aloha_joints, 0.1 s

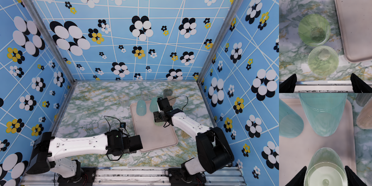R joints 23 86 51 -25 6 10, 336 -183 86, 50 10 -86, 19 -98 0, 62. L joints -77 88 68 -63 -22 -76, 128 40 129, 37 -1 -93, 2 -100 1, 91. Camera -112 -50 876, 63 1 -77, 0 -100 -1
[-1.336, 1.534, 1.180, -1.100, -0.379, -1.333, 1.00, 0.396, 1.497, 0.882, -0.430, 0.101, 0.167, 0.67]

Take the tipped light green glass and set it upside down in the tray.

[-1.336, 1.534, 1.180, -1.100, -0.379, -1.333, 1.00, 0.396, 1.502, 0.881, -0.432, 0.102, 0.176, 0.23]
